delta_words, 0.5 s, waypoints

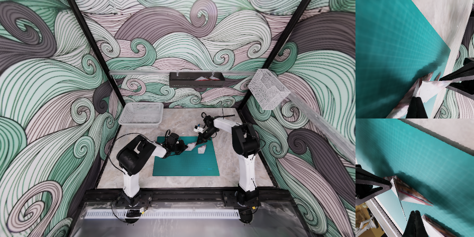R 151 764 399, -57 77 -28, 72 64 28, 0. L 68 776 374, 73 61 32, 56 -79 25, 0. Camera 800, 0 76 65, 100 0 0

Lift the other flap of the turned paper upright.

R left 67 up 37 near 22 tipaway 1 tipleft 1 open 1 L left 4 down 8 near 5 tipnear 1 tipleft 2 open 1
